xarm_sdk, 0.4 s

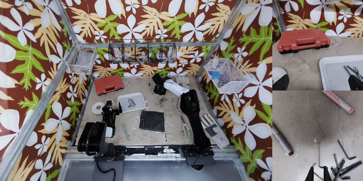R 480 -115 50, 26 -9 -96, -41 -91 -2, 13. L 345 290 125, 98 1 -18, 2 -100 3, 94. Camera -118 114 892, 61 -1 -79, -5 -100 -2
right.set_servo_cartesian([480.5, -114.6, 50.0, -178.9, -15.9, -24.4])
right.set_gripper_position(118)
left.set_servo_cartesian([344.8, 289.5, 125.1, 171.1, -79.6, 9.9])
left.set_gripper_position(850)

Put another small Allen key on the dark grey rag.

right.set_servo_cartesian([478.7, -113.5, 24.7, -180.0, -14.4, -23.7])
right.set_gripper_position(121)
left.set_servo_cartesian([344.9, 289.5, 125.3, 171.2, -79.6, 9.8])
